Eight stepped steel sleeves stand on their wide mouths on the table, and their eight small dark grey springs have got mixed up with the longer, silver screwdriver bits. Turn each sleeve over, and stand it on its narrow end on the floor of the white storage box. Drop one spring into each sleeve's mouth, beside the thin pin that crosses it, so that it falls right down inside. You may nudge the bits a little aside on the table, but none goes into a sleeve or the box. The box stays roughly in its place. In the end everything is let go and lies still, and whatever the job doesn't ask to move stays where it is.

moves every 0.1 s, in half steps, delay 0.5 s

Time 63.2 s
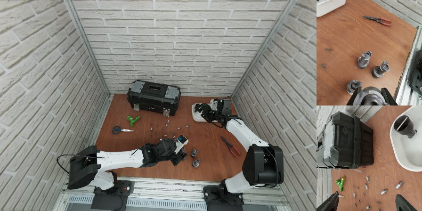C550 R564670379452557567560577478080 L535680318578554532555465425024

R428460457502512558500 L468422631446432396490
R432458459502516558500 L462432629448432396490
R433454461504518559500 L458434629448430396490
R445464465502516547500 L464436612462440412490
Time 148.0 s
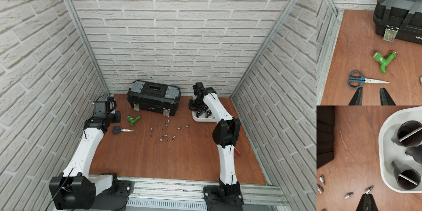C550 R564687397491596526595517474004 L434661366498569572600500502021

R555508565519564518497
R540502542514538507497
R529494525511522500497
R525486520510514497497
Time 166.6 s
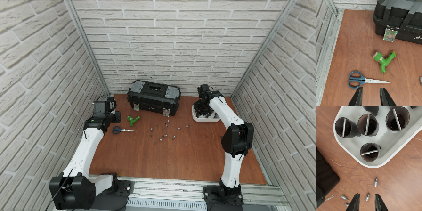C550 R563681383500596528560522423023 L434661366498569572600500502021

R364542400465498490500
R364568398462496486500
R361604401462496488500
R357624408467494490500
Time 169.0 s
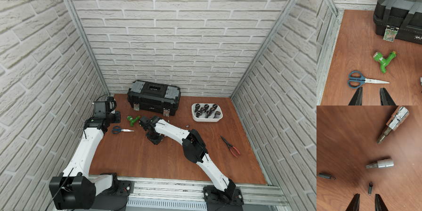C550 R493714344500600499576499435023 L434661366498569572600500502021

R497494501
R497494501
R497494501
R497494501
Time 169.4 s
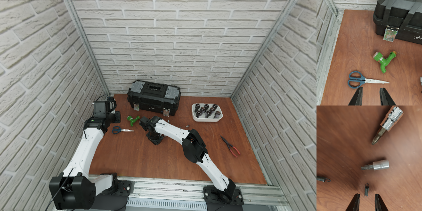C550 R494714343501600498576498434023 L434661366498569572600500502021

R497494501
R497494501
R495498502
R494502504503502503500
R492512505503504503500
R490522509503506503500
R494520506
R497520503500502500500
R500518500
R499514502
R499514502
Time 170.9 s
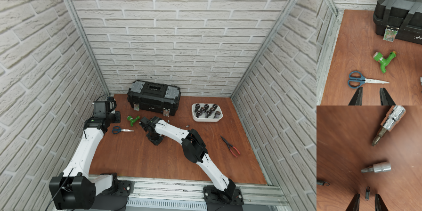C550 R493715344500600499574499433023 L434661366498569572600500502021

R497514501
R500512500
R500508500
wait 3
R500500500500500500477
R500500500500500500477
R503500499500500500491
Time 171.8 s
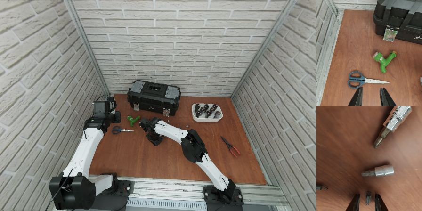C550 R493717344501600499574499433023 L434661366498569572600500502021

hold
R503502499
hold
R510482491497500497497
R518462485494500494497
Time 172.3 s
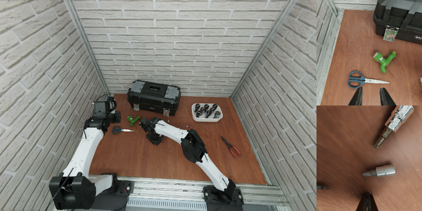C550 R493717344500600499574499433004 L434661366498569572600500502021

R527420478491500488497
R533376474490500486497
R544340503498500493497
R568334524504500495497
R607360562513502498497
R632368601524504504497
R646384620535504508497
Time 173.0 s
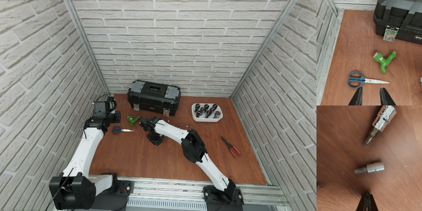C550 R495710343503600497574496433004 L434661366498569572600500502021

R649402624541504510497
R649432613540502508497
R642450615538500507497
R641462617536500507497
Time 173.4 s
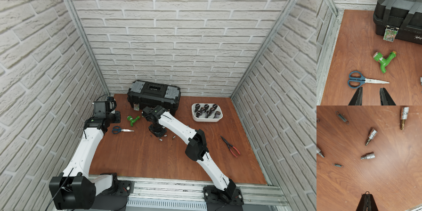C550 R504692351501600500571499430004 L434661366498569572600500502021

R645460618538500505497
R646454614538500505497
R645448610539500503497
R642446615541500504497
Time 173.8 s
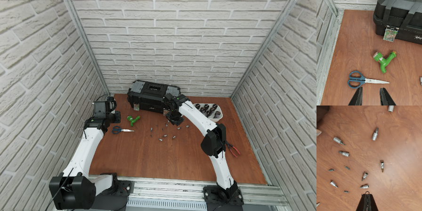C550 R534685369499599512564509424004 L434661366498569572600500502021

R643452617541500504497
R630468612538500505497
R618486610535502502497
R575500580525500501497
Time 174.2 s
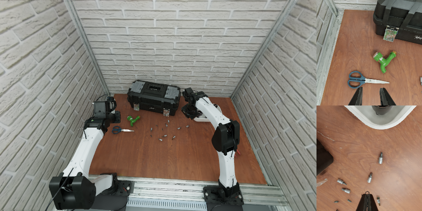C550 R557686384500598520559517421004 L434661366498569572600500502021

R539504550515498499497
R510488531513494500497
R498476525513492500497
R498476523513494500497
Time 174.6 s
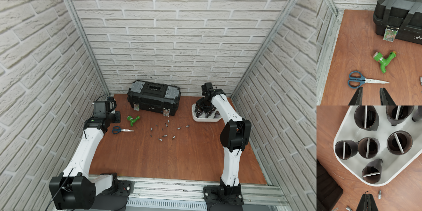C550 R582684398500594534552529419004 L434661366498569572600500502021

R498478523511494500497
R496490528515494499497
R496500535518494498497
R498512525513496498497
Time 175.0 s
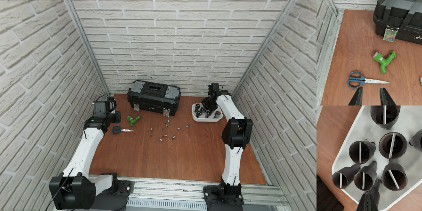C550 R588688401500594535550530419004 L434661366498569572600500502021

R497512514507496498497
R499496515509496499497
R498486516509496499497
R498482516509496499497
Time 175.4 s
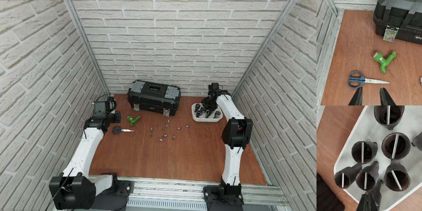C550 R588690402500593536551532420004 L434661366498569572600500502021

R498480516509496499497
R498480516509496499497
R498480516509496499497
R498480516509496499497
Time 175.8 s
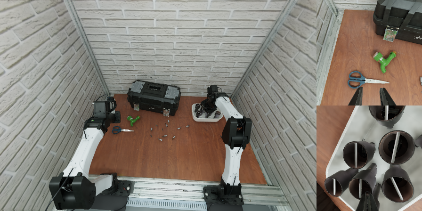C550 R588694401500594535551531419004 L434661366498569572600500502021

R497482514509496499497
R498482512507498498497
R499484508506498500497
R501486504
R501492503
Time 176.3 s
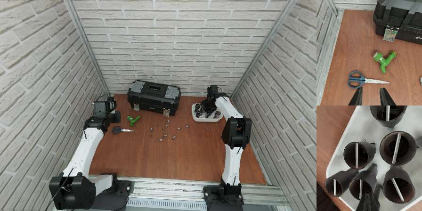C550 R588694402500593536551531420004 L434661366498569572600500502021

R500492500
R500492500
R500492500
R500494500
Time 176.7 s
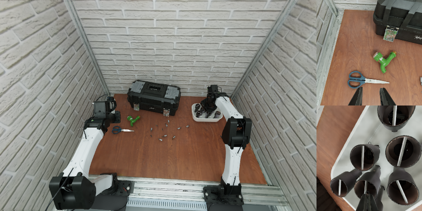C550 R588692404499592539552533422004 L434661366498569572600500502021

R500494500
R500494500
R500494500
R500494500
R500494500
R501494498
R501496498
R499496497
R499496497
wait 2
R501504498
R501506498
R501506498
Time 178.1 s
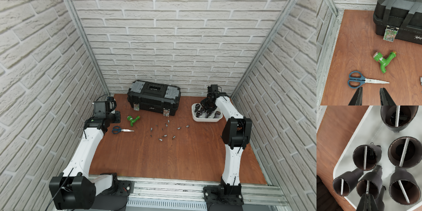C550 R587691404499592540553534422004 L434661366498569572600500502021

R501504498498500499514
R501504498498500499513
R499506497498500499510
R499506497
R502492490494502500500
R504476482489502500500
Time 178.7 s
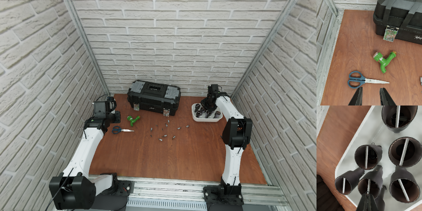C550 R587691404499592540553534422006 L434661366498569572600500502021

R492462482492496497500
R477460487496488494500
R433484467491468488500
R390492452488450481500
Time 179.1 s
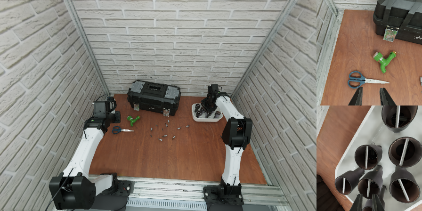C550 R587691404499592540553534422016 L434661366498569572600500502021

R351496436485434477508
R336500420481428476508
R343506412477428475505
R352510410478430473500
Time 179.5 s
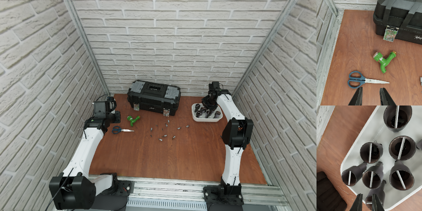C550 R585685402499592538556532424016 L434661366498569572600500502021

R360506411476430472500
R361510414473430469500
R361534414473430469500
R360560409474428467500
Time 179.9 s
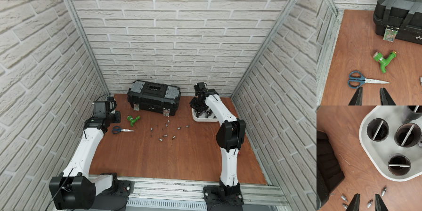C550 R557684392494595531583522448023 L434661366498569572600500502021

R380596421479438471500
R392610446487450476500
R425632490495472485500
R439646533502488494500
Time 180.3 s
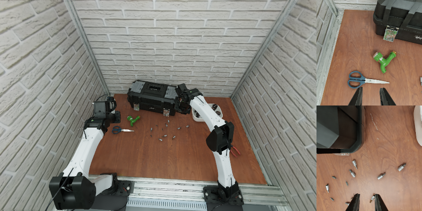C550 R529677382492596526598513482023 L434661366498569572600500502021

R470650542
R487646531
R506618506495500492500
R513576500495500492500
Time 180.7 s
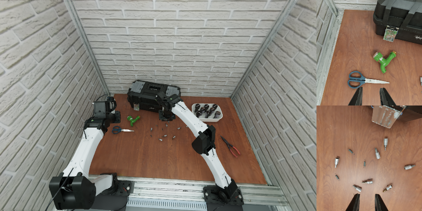C550 R507688370493598518599504513023 L434661366498569572600500502021

R507538505
R510536502496500492500
R513536498496500492500
R513532498496500492500
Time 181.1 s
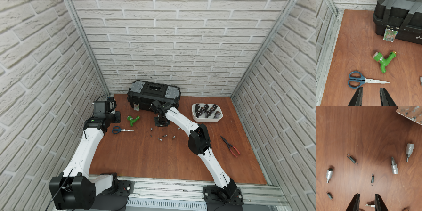C550 R505709371496599516599502514023 L434661366498569572600500502021

R513534498496500492500
R513530500496502494500
R511528500496502494500
R509526499496502494500
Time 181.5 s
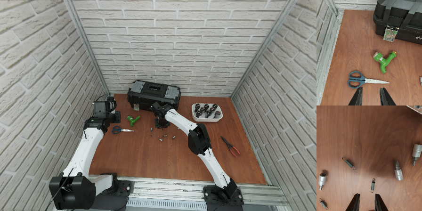C550 R504709372495598517599502514023 L434661366498569572600500502021

R507524498496500494500
R505516498
R503504499
R500494500
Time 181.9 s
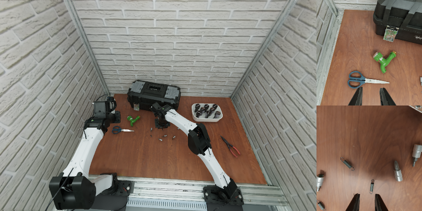C550 R505710372496599517599502514023 L434661366498569572600500502021

R500492500
R500492500
R497490501
R497492501
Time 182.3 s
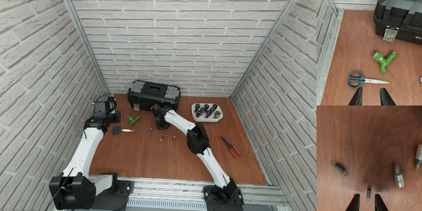C550 R506714372499599515599499514023 L434661366498569572600500502021

R497492501
hold
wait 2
R499502502501504503500
R499504502501508503500
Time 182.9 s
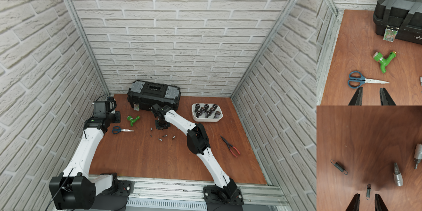C550 R506713372499599515599499514023 L434661366498569572600500502021

R499514502501516503500
R499522502503524503500
R503524499501520503500
R503520497500514500500
R498506499502508501500
R497502501502506501500
hold
R497502501
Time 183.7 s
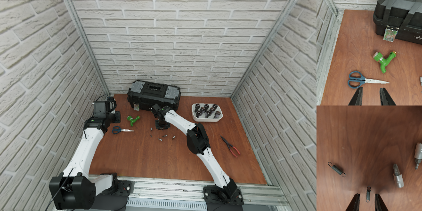C550 R507716372500599514600499508023 L434661366498569572600500502021

R496502501
R497502501
hold
hold
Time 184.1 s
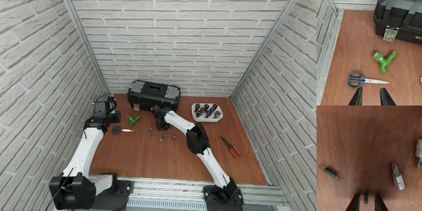C550 R507716372500599514600499507023 L434661366498569572600500502021

hold
hold
hold
R501502498500500500477
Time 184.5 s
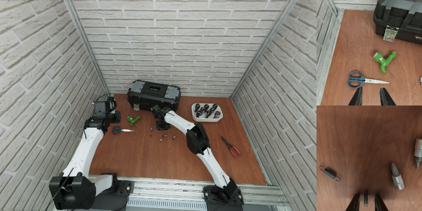C550 R507716372500599515600499505023 L434661366498569572600500502021

R501504498498500499477
R501502498498500499491
R501502496
R501502496
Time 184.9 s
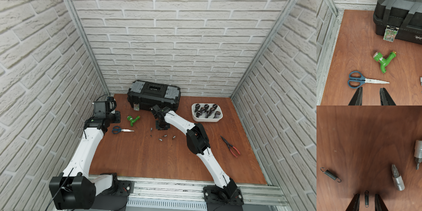C550 R507716372500599515600499504023 L434661366498569572600500502021

R501504498
R509486488495500496497
R516466478490500492497
R520424473490500492497
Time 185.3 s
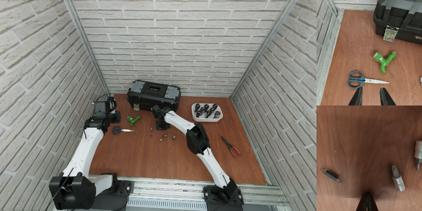C550 R507716372500599516600500504004 L434661366498569572600500502021

R520388473490500492497
R544364484494518500497
R571354492498538506497
R610374512500562511497
R635366544509582522497
R651380565521592531497
